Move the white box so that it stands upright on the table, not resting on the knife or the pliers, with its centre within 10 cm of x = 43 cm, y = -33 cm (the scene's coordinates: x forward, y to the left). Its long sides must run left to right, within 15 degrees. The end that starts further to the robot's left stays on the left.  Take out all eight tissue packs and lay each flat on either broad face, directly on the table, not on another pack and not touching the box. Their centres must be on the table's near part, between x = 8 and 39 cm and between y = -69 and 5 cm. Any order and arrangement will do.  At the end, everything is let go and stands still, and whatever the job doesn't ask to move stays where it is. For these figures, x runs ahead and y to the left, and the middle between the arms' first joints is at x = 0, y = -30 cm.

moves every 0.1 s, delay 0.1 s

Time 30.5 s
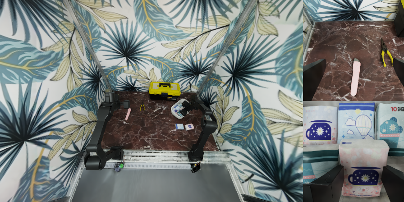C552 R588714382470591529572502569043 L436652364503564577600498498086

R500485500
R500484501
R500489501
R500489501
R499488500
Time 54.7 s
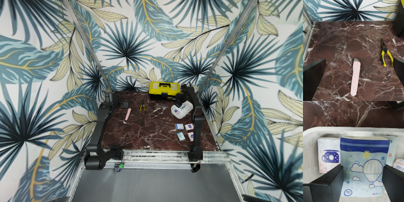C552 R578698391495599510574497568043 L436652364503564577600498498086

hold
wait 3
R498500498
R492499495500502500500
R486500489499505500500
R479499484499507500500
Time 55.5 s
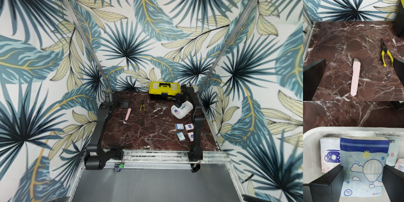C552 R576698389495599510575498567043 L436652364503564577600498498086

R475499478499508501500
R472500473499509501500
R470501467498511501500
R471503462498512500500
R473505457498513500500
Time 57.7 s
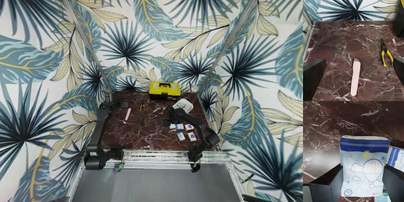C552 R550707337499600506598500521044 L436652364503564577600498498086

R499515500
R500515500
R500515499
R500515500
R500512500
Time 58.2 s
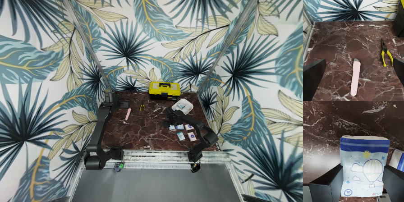C552 R550714337499600506598500521044 L436652364503564577600498498086

R500509500
R500507500
R501504500500500500517
R500501500500500500517
R500500500500500500508
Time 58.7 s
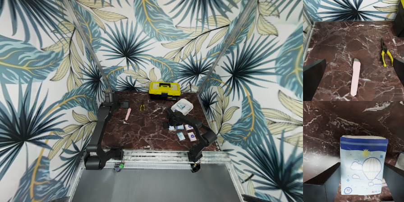C552 R550718337499600506598500521058 L436652364503564577600498498086

hold
hold
hold
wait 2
R500494500
R500488500
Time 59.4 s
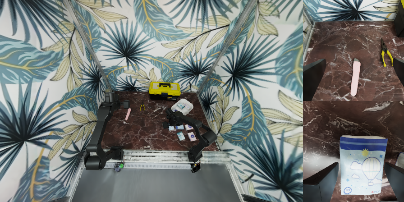C552 R550718337499600506598500521060 L436652364503564577600498498086

R500484500
R500484500
R500485500
R499485500
R500485500
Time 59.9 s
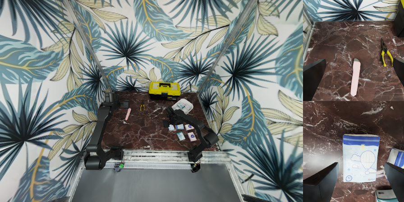C552 R550711337499600506598500521060 L436652364503564577600498498086

R500488500
R500495500
hold
hold
hold
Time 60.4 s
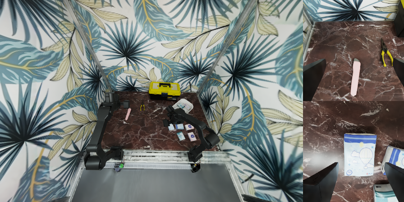C552 R550707337499600506598500521060 L436652364503564577600498498086

R500499502
R500497509499498500500
R500494518498495500500
R502491527498492500500
R505490533498490501500
R508490538497488502500
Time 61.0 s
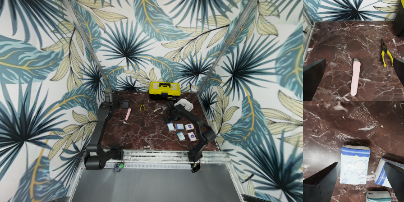C552 R550704346499600504596500528060 L436652364503564577600498498086

R512490542497487502500
R516492543497486502500
R520495542498486502500
R523496540498486503500
R525498536498487504500
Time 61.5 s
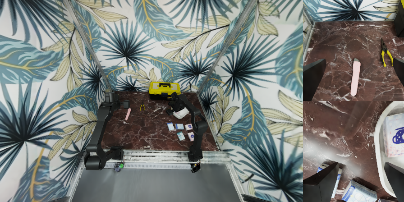C552 R558701367494600499587506549060 L436652364503564577600498498086

R525500531499488504500
R525501526499489503500
R522502520500491503500
R516502514500493502500
R510502507499496501500
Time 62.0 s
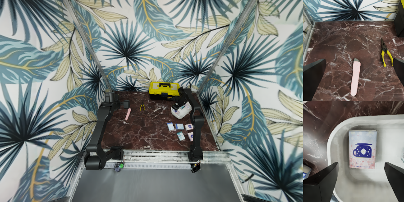C552 R571701380489599496576512564060 L436652364503564577600498498086

R503500503
hold
hold
hold
hold
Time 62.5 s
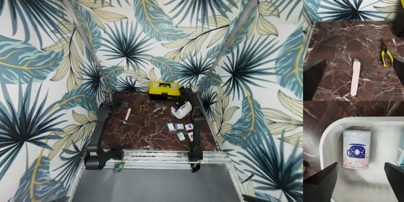C552 R572701381488599495574512566060 L436652364503564577600498498086

hold
R500506500
R499512499499500501500
R499516499
R498515499498499501500
R499516499
R499515499498500500500
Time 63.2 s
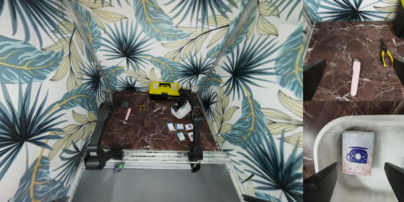C552 R571707381487599493574515566060 L436652364503564577600498498086

R499512499
R499512499
R498513500
R498514499
R499513499
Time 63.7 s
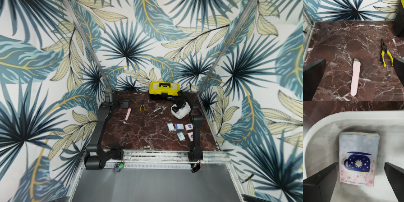C552 R571714380487599492573515566060 L436652364503564577600498498086

R499511499
R499508500
R499504500500500500482
R500502499500500500482
R500500500500500500493
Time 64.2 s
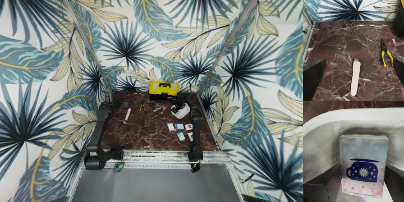C552 R570718380487599492573516566046 L436652364503564577600498498086

hold
hold
hold
R500494500
R500488500
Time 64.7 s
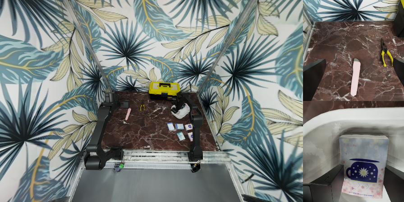C552 R570718380487599492573515566043 L436652364503564577600498498086

R500485501
R500484500
R500489500
R500489501
R500487500501500500500
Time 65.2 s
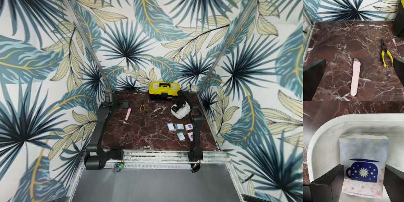C552 R570712380487599492573515566043 L436652364503564576600498498086

R500484501
R500485500501500501500
R500490501
R499490500501499500500
R500487501
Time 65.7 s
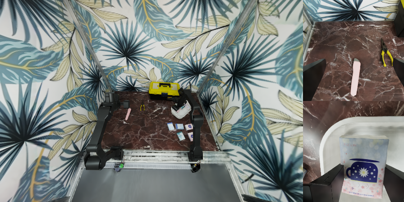C552 R570706380486599493574515566043 L436652364503564576600498498086

R500485500501500500500
R500484500
R500490500
R500496500
hold
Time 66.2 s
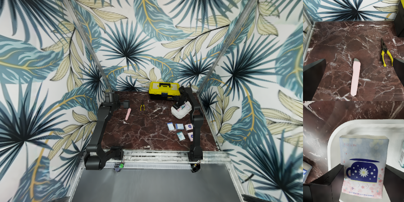C552 R570699381486599494573514566043 L436652364503564576600498498086

hold
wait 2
R499499500
R495499496501501500500
R490497491501503500500
R485496486500505500500
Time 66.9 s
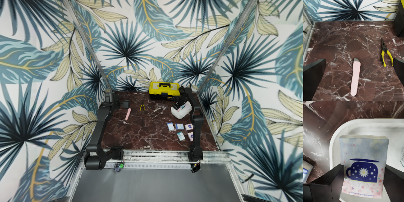C552 R569699379486599495574514566043 L436652364503564576600498498086

R482496481499506499500
R479496475499507499500
R477496470500507500500
R477498466500508500500
R478501461500509499500
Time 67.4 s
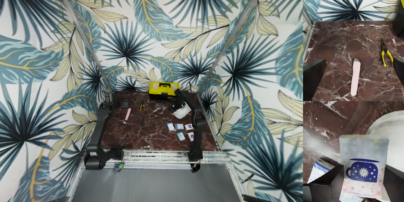C552 R559697368487599496581513558043 L436652364503564576600498498086

R480502457500510500500
R483504454500510500500
R486507451499510500500
R488511450499509500500
R492513451500509500500
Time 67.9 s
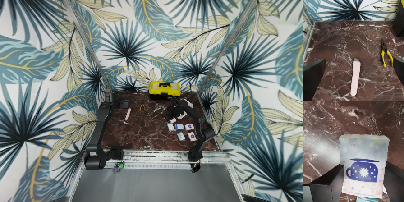C552 R549699345487599497589513543043 L436652364503564576600498498086

R496515453500509500500
R499515456500509501500
R501516459499509501500
R504516463499508500500
R505515469500506500500
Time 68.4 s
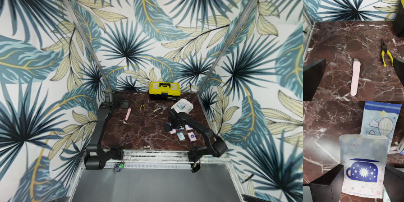C552 R548706323486599499595513529043 L436652364503564576600498498086

R504513476500505501500
R504510483500503501500
R502506489
R501502495
hold
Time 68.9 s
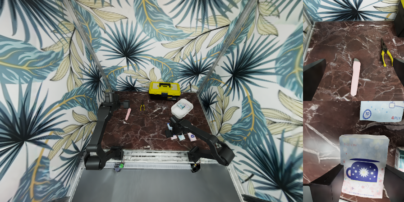C552 R550710313485599500596514524043 L436652364503564576600498498086

hold
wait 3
R500506501
R500512500
R500514500
R500513500
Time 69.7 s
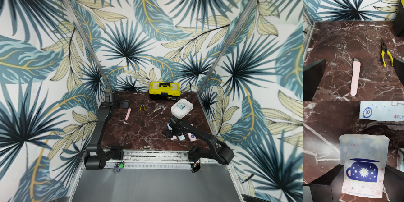C552 R550713313485599500596514524043 L436652364503564576600498498086

R500509500
R500507500
R500506500
R500504500500501499520
R500501500500501500520
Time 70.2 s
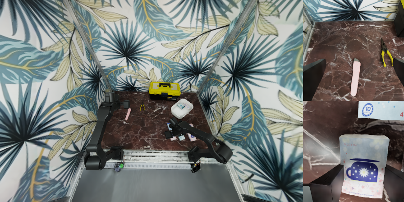C552 R550717313485599500596514524048 L436652364503564577600498498086

R500500500500500500510
hold
hold
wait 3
R500494500
R500488500
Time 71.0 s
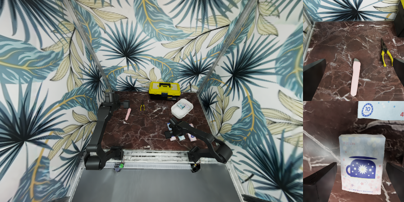C552 R550717313486599500596514523064 L436652364503564577600498498086

R500485500
R500486500
R500486500500500500512
R500486500500500500512
R500489500500500500506
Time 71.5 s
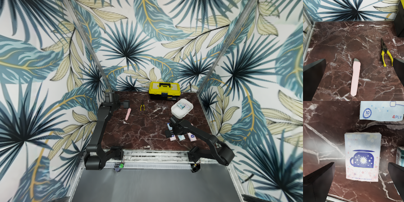C552 R550710313486599500596514523074 L436652364503564577600498498086

R500495499
hold
hold
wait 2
R500499503
R499497512501498500500
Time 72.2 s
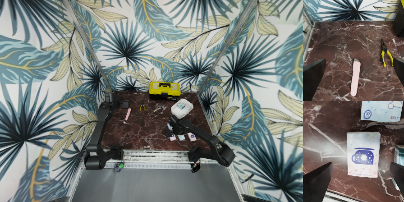C552 R549708313486599500596514523075 L436652364503564577600498498086

R498493523503496501500
R498489534504494502500
R500487545505493502500
R503486555506492501500
R509487561507491500500
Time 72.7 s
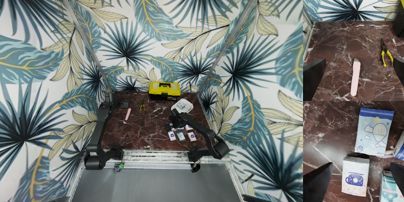C552 R549704329483598505594514532075 L436652364503564577600498498086

R516489566508489500500
R524491569509489499500
R531493569509489498500
R538495567509489498500
R544498563509489497500
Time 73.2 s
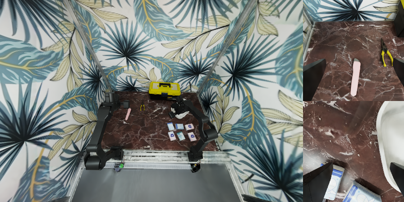C552 R561700363483597516586507550075 L436652364503564577600498498086

R547500557509490496500
R547503548507492495500
R545503540506493496500
R539504531505493496500
R530503522504495497500
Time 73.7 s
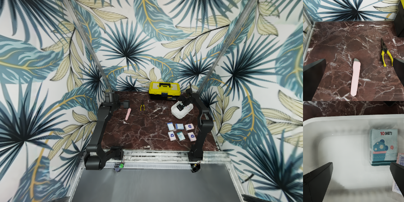C552 R584701388486595526578495563075 L436652364503564577600498498086

R518502512502497498500
R507501505
hold
hold
hold
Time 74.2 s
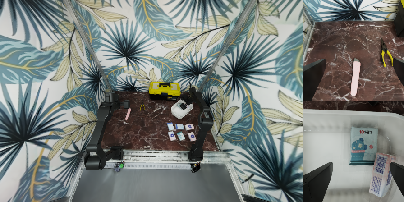C552 R590702392487595528575491565075 L436652364503564577600498498086

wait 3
R499505502501498500500
R499511506502496501500
R499513507502496501500
R498513507502496501500
R498513506
R498514505
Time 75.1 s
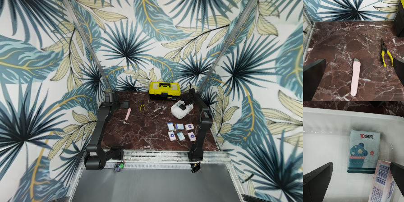C552 R589707395484594530572490569075 L436652364503564577600498498086

R498513505
R498513505
R498515505
R498515504
R499516504
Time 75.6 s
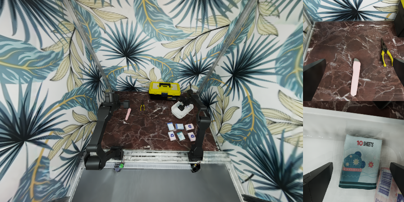C552 R588714397483594530570490570075 L436652364503564576600498498086

R499510503
R500505502
R500505501
R501503501500500500467
R500501501500500500467
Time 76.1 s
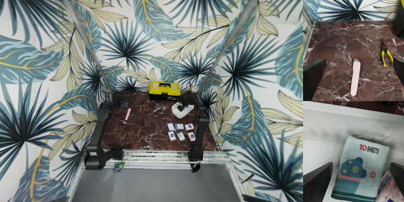C552 R587718398483594530571490570075 L436652364503564576600498498086

R500500500500500500480
hold
hold
hold
R496500496500500500506
R491499492
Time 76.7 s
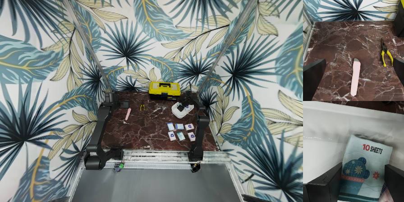C552 R587718398483594530571490570046 L436652364503564576600498498086

R493500492
R495496495
R497494497
R498489498
R499486499
